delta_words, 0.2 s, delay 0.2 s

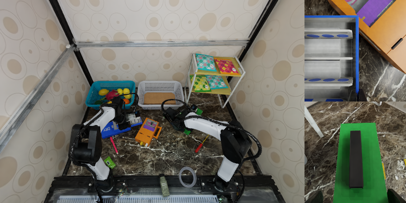R 238 738 466, 55 60 58, 73 0 -68, 80. L -149 788 444, 34 93 12, 34 0 -94, 3. Camera 875, 0 77 64, 100 0 0

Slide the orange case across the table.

R left 44 up 24 near 37 tipnear 9 ccw 3 tipleft 6 close 1 L left 17 up 2 near 4 tipnear 1 cw 1 tipright 1 close 3
